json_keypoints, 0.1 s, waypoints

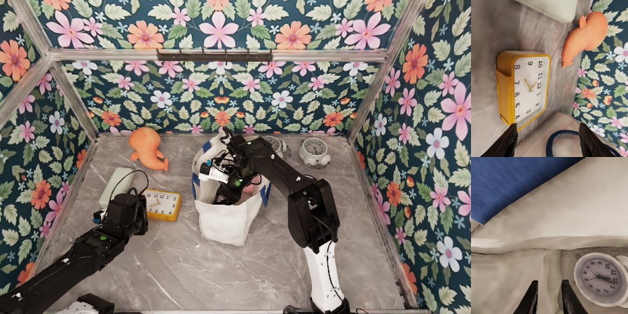R 308 0 146, -34 61 -71, 85 -13 -52, 24. L 310 237 128, 80 0 -61, 61 0 80, 60. Camera -124 -57 900, 64 0 -77, 0 -100 0
{"right": {"points": [348.5, -73.4, 231.1, 289.0, 3.1, 157.1, 326.3, -2.5, 134.4]}, "left": {"points": [214.6, 236.4, 200.7, 334.4, 236.7, 160.0, 285.8, 236.9, 96.1]}}

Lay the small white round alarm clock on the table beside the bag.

{"right": {"points": [347.9, -76.9, 257.0, 306.2, 2.0, 173.9, 341.2, -14.0, 152.7]}, "left": {"points": [214.1, 236.1, 199.9, 334.4, 236.8, 160.5, 285.7, 236.9, 95.5]}}
